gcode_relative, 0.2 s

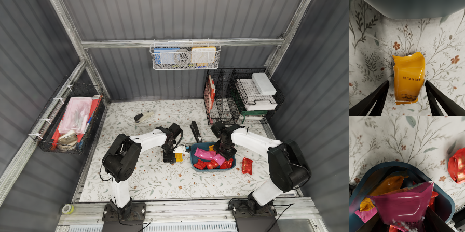R 258 -211 63, 6 -12 -99, -75 -66 3, 49. L 273 76 31, 1 -14 -99, -100 3 -1, 72. Camera -114 52 879, 63 0 -78, -2 -100 -2

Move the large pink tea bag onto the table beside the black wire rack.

T1 G91 G1 X13.4 Y-12.2 Z26.6 A0.2 B-0.4 C-1.3 S6.2
T2 G91 G1 X0.1 Y-6.5 Z31.6 A0.0 B-0.4 C-0.1 S73.0
